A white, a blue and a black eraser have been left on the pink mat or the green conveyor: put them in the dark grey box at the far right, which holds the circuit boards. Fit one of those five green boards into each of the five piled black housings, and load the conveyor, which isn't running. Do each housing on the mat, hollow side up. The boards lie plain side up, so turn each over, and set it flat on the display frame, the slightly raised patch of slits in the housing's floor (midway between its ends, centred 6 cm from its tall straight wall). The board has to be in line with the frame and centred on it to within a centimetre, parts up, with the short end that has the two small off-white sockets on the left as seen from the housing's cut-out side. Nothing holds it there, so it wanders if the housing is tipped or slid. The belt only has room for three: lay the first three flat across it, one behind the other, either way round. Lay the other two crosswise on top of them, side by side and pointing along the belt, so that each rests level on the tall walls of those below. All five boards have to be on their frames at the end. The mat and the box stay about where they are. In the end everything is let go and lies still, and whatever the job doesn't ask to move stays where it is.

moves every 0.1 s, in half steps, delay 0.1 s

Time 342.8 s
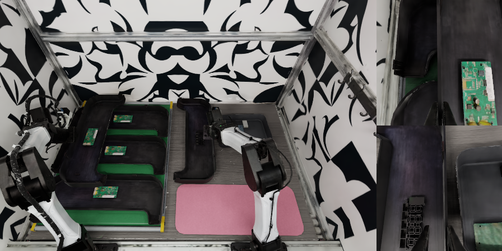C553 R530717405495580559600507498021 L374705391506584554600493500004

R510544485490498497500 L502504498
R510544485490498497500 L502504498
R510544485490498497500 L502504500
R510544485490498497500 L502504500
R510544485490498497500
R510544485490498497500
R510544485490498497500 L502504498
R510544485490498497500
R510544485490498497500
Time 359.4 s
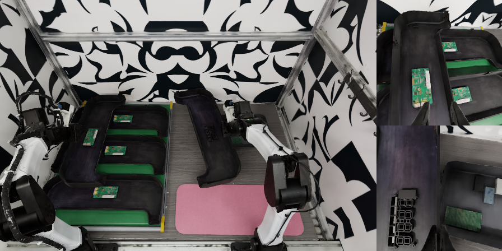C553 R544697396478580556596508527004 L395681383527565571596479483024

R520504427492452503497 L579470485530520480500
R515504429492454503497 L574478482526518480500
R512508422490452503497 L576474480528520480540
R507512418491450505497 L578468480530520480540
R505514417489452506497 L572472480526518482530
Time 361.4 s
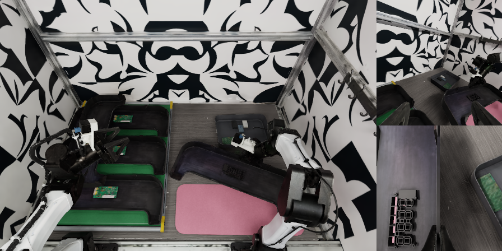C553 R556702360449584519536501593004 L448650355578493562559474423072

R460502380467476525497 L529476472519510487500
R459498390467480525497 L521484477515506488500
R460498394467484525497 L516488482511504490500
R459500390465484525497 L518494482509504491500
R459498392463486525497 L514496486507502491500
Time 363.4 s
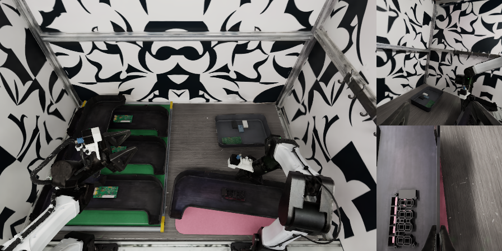C553 R550705339440580498512511599004 L459641344584473547544483412072

R489490459477502507497
R493492465480502505497
R496496472484500502497
R497498478488500502497
R498498486492500501497
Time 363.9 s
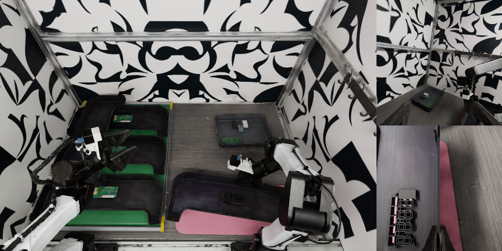C553 R548704335437577492512519597004 L458641344583472548545483412072

R499500492
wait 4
R503504504
R504506503502498498497
R507514505503496496497
R509520509505494495497
R514530512509494493497
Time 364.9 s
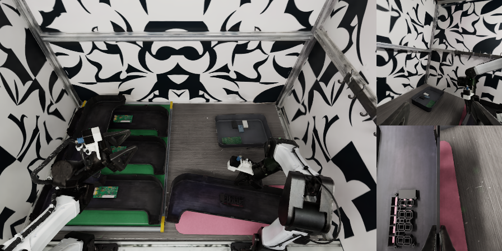C553 R548704333436576490511522597004 L458641344583472548545483412072

R518538518511492490497
R521544519513490488497
R523546523512488486497
R525550523514488486497
R527550523514488484497
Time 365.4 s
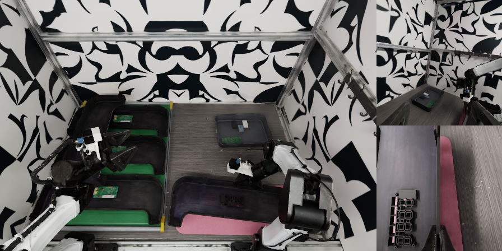C553 R548708334437577491507517598004 L459641344584473548544483412072

R527552521514490484497
R527552521512490484497
R525542519510494487497
R522542517509494489497
R522538515507496489497
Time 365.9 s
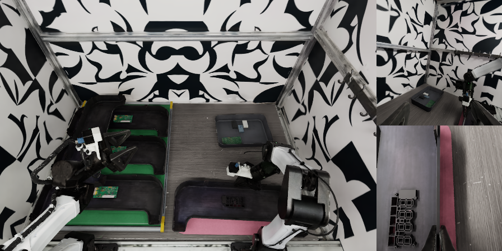C553 R550713336440580493503511599004 L459641344584473547544483412072

R522540513505496489497
R520540512505498489497
R520540512505498489497
R518536512503498490497
R518534512503498490497
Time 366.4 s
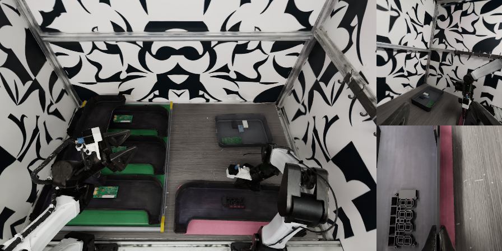C553 R550717336441580493502509600004 L459641344584473547544483412072

R518530512503500490497
R518528512503500490497
R518526512503498490497
R518526512503498490497
R518524512503498490497
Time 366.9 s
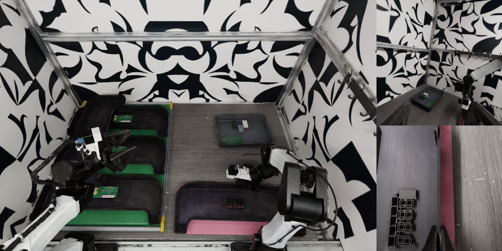C553 R550718336441580493502510600004 L459641344584473547544483412072

R518524512503498490497
R515520510503498492497
R513514508503500494497
R509506507
R507504505
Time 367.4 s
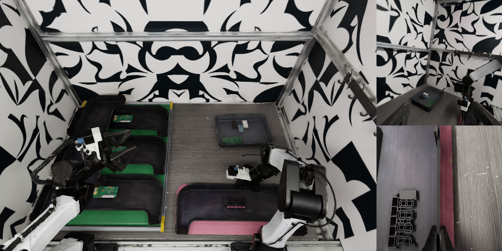C553 R552721337443582493502510599004 L459641344584473547544483412072

R507504505
R507504505
R507504505
R507504505
R507504505
R507504505
R507504505
R507504505
R507504505
R505504505
R504502503
R504502503
R504502503
R504502503
R504502503
R504502503
R504502503
R504502503
R504502503
R504502503502500498521
R504502503502500498521
R500500502502500500516
R485494490495496505500
R480492488495496507500
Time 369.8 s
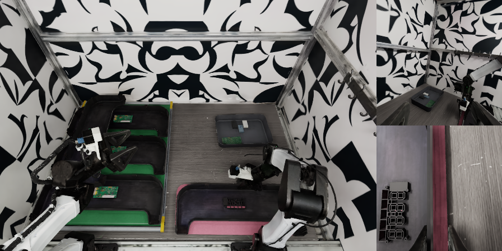C553 R555722339446584497504506600024 L459641344584473547544483412072

R484492488495498507500
R484486488495498507500
R484478488495498507500
R487460492497498506500
R489442495
R490426515502498502500
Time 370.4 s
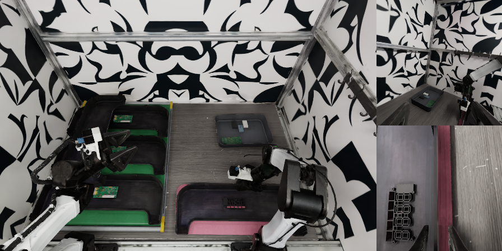C553 R554721337446584494503510599024 L459641344584473547544483412072

R490418530504498499500
R491432552503496496500
R492450564499496490500
R495472555495498491500
R495490557492500487500
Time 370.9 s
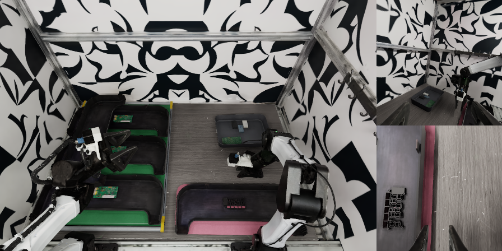C553 R553709348448585497499503600024 L459641344584473547544483412072

R498496561494502485500
R498494577498500482500
R501494554498502486500
R501496554498502486521
R501496556496502484521
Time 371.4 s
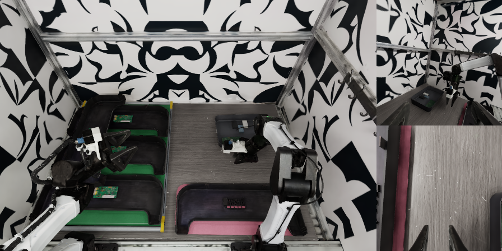C553 R552709362455589496496503600029 L459641344584473547544483412072

R499496581500500482511
R497498557498502486500
R499500551500502486518
R499498555500504484518
R498498579504502481510
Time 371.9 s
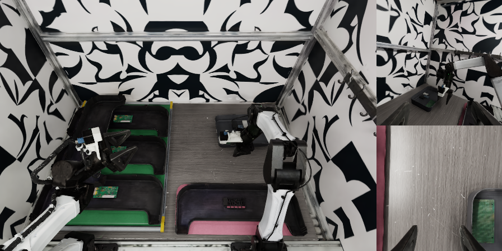C553 R552709375463593497495501600057 L459641344584473547544483412072

R498500559502502486500
R499506551500504486500
R500508542498504486500
R499506555502504486500
R498508547502504488500
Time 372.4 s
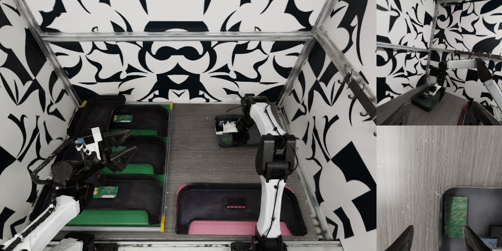C553 R551710389471596501494497600062 L459641344584473547544483412072

R498512533498504488500
R501512524497504490500
R501514520497504492500
R500514514497504492500
R500510512497504494500
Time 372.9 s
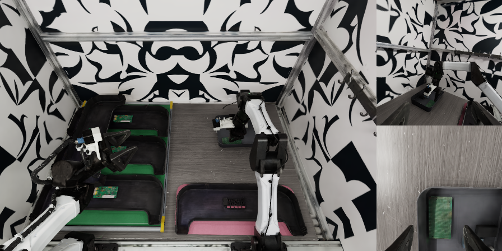C553 R551713397476597502494496600062 L459641344584473547544483412072

R498506512499504494500
R497510510
R499514506
R499514504497502496500
R499512506
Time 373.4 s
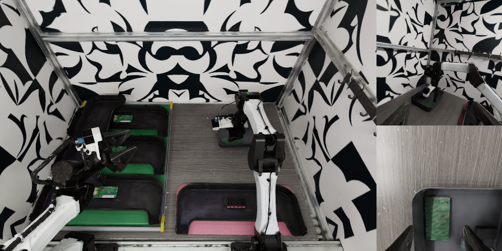C553 R551714398478597502494497600062 L459641344584473547544483412072

R499510506
R499504504
hold
hold
hold
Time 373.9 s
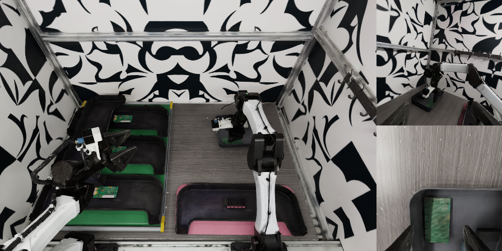C553 R551716398479598501494498600062 L459641344584473547544483412072

hold
hold
hold
hold
hold
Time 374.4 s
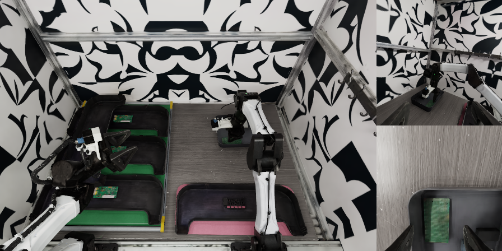C553 R550716399479598501495498600062 L459641344584473547544483412072

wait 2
R502502500
R504504499
R510512497
R515520494
R521530493500500502489
R522524497504500501489
R520518501506500501471
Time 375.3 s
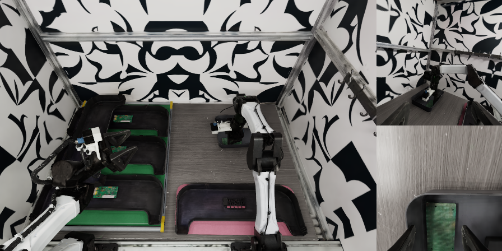C553 R551721396479598497495502600055 L459641344584473547544483412072

R519514506510500501477
R515508510510498503475
R512504515512498502486
R512502513510498501489
R511506507506498501500
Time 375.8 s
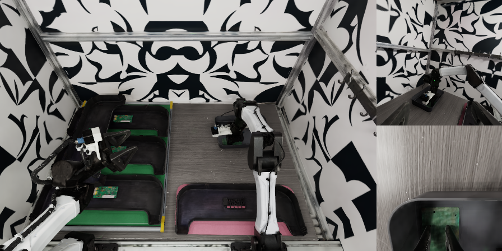C553 R552727396479598498496501600016 L459641344584473547544483412072

R511508511506498501500
R512508515
R511508519
R509506525
R509502525
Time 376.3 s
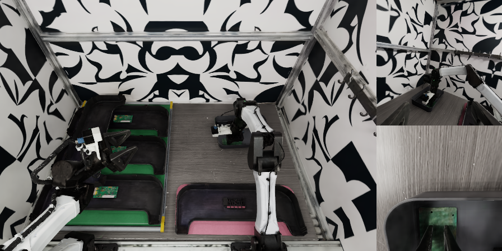C553 R552727398479598500495499600013 L459641344584473547544483412072

R510498517
R509488505
R508476499
R503466496
R497462494
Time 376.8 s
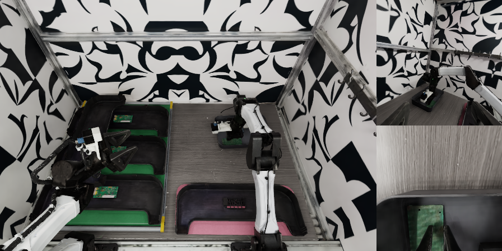C553 R552724401479598502496497600013 L459641344584473547544483412072

R493468491500500500509
R491472491500500500509
R491478491500500500540
R489474493500500500540
R492474497502500500524
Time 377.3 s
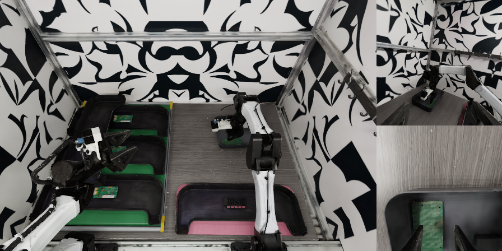C553 R551721401479598501496498600047 L459641344584473547544483412072

R496476501504500501505
R500482500
R502484498
R502484498
R502484498
R502482500
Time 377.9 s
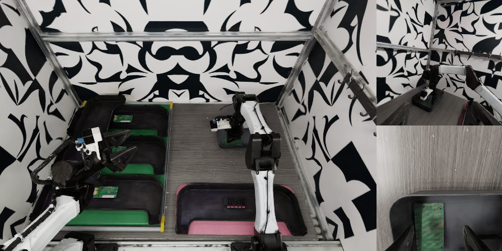C553 R550720400479598501495498600061 L459641344584473547544483412072

R501478504
R501478506506500501500
R501484506
R501492504
hold
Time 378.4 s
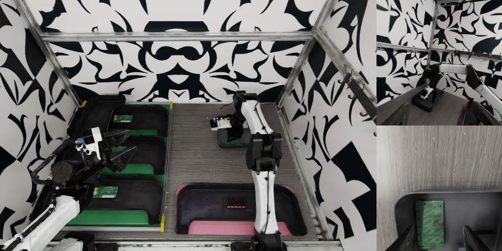C553 R550718400479598503495496600061 L459641344584473547544483412072

hold
hold
hold
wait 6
R498504500
R498506498
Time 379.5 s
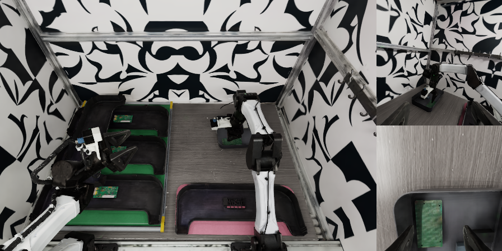C553 R550717401479598503495496600061 L459641344584473547544483412072

R500506498
R499508496
R500508498
R499510494496500499500
R501512492494500499500
R502518488490500499500
R504524483486500498500
R503532479486500498500
R503536477486498498500
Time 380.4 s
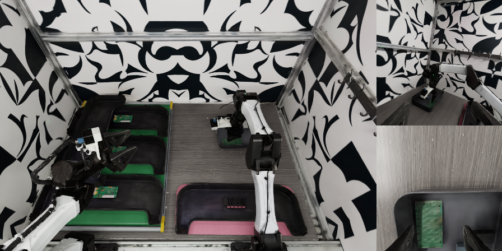C553 R550718401479598502496497600061 L459641344584473547544483412072

R505534477488500498500
R503534479490500497493
R504538481492500499493
R502532488496500499495
R503522494
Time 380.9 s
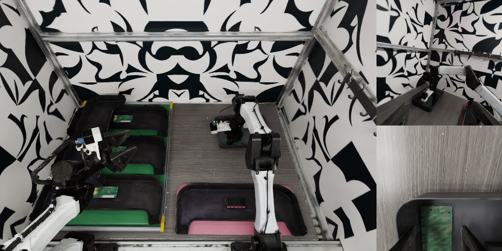C553 R550723397479598496495503600055 L459641344584473547544483412072

R502508498
hold
R502494500
R502490498
R502490498
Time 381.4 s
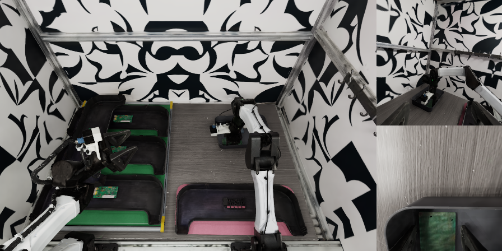C553 R550727397479598495495504600055 L459641344584473547544483412072

R502490498
R502488498
R502488498
R502490498
R502494498
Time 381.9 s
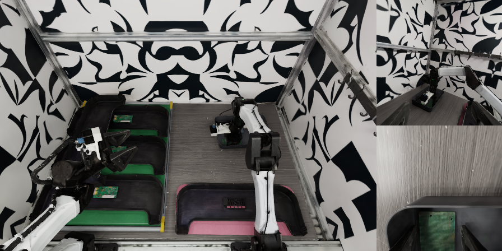C553 R550726397479598496495503600055 L459641344584473547544483412072

hold
hold
R501502496
hold
hold
hold
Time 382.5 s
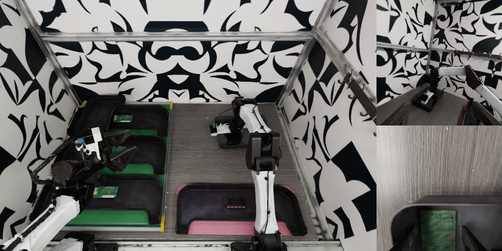C553 R550725397479598496495503600055 L459641344584473547544483412072

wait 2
R502502502
R502502502
R500508502
R500512502
R500516502
R500520502
R499518504
R499516504
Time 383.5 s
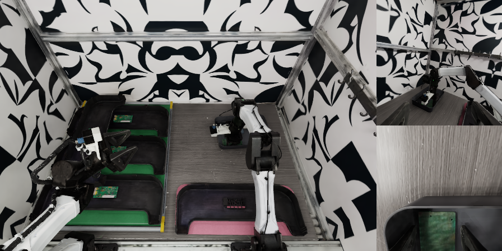C553 R550727396480598496495503600055 L459641344584473547544483412072

R501514504
R501512504
R501512504
R499510504
R499510504
R501510504
R501510504
R500510502
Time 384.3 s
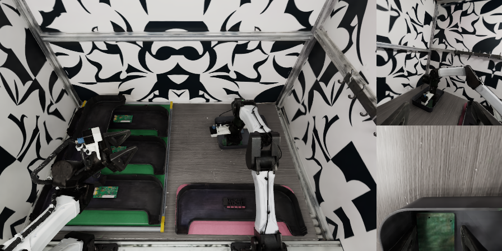C553 R550727397480598496495503600055 L459641344584473547544483412072

R498510500
R500510500
R500508498
R500508498
R500508498
R500508498
R500508498
R500506498
R500506498
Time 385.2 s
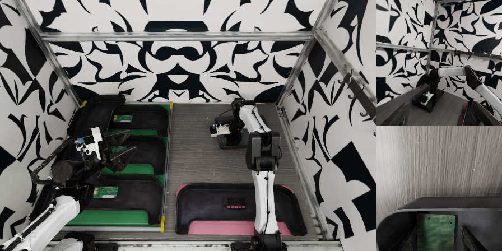C553 R550728397480598497495502600055 L459641344584473547544483412072

R500504498
hold
hold
R500502498498500500485
R500502498498500500485
R500502498498500500491
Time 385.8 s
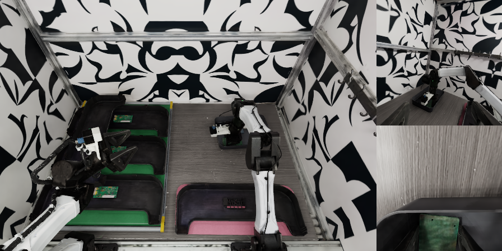C553 R550728397479598497495502600048 L459641344584473547544483412072

R500502498498500500492
R499502496498500500492
hold
R500494498
R502486498500500500490
R504466499504500501490
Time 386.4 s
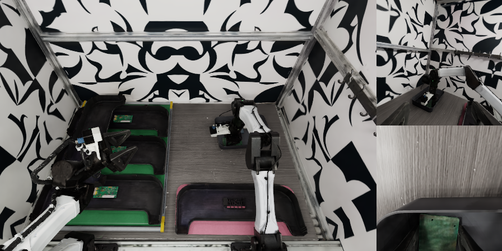C553 R550728397480598497495502600047 L459641344584473547544483412072

R504444501506500501490
R500416500509500505490
R494390501513500508490
R479376493518504518490
R463366481520508526490
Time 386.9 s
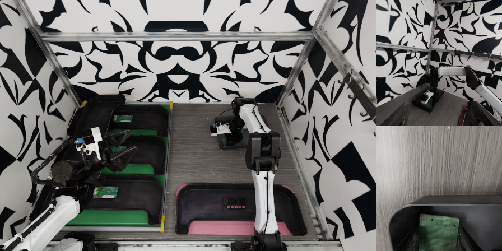C553 R550725396479598495495504600047 L459641344584473547544483412072

R463376483520508526490
R453388482520510530490
R444404473517512534490
R439414466513512537490
R434404471517514540490
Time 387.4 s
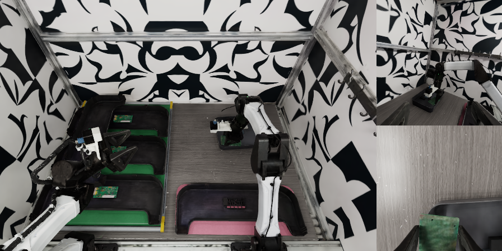C553 R544712388466594497501503600047 L459641344584473547544483412072

R428396471522514543490
R425398470522512543490
R423396468522510543490
R423396468522510545490
R427402467520510544490
